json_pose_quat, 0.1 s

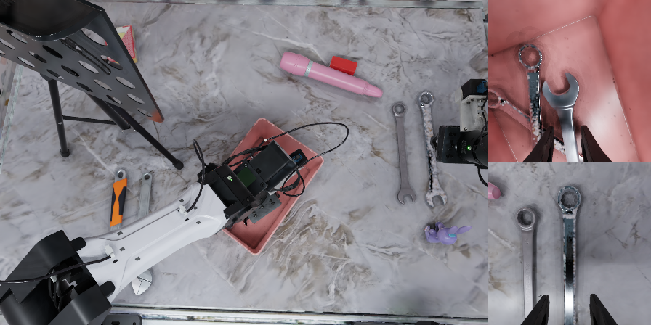R 387 -391 68, 41 0 -91, 0 -100 -1, 38. L 287 -24 24, 23 -22 -95, -81 -58 -6, 29. Camera 149 0 755, 26 2 -97, 3 -100 -1
{"right": {"position": [0.387, -0.391, 0.068], "rotation": [0.003, -0.978, 0.002, -0.210], "gripper": 0.038}, "left": {"position": [0.287, -0.024, 0.024], "rotation": [0.046, 0.876, -0.454, 0.155], "gripper": 0.029}}

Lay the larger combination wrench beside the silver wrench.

{"right": {"rotation": [0.003, -0.978, 0.001, -0.209]}, "left": {"position": [0.290, -0.027, 0.018], "rotation": [0.047, 0.875, -0.454, 0.164]}}
